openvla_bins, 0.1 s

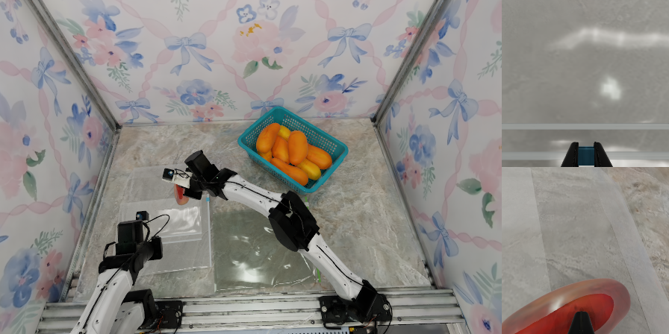R -247 66 976, -72 13 68, 14 -94 32, 0. L -326 254 908, -5 4 100, 99 -10 5, 14. Camera 918, -1 -55 -84

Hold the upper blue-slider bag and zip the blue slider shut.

128 128 128 128 128 128 0 117 129 127 129 129 127 0
